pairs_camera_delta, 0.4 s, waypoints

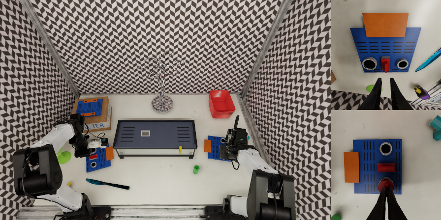R 312 225 901, 4 27 96, 99 13 -7, 5. L -392 222 882, -3 63 77, 29 75 -60, 16. Camera 889, -1 -63 -78

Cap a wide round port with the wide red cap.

R: position x=+1 y=+2 z=-5 rotation rx=+0.0 ry=+0.3 rz=-0.1 grip=-5 | L: position x=+0 y=+0 z=+0 rotation rx=+0.1 ry=+0.0 rz=+0.0 grip=-1
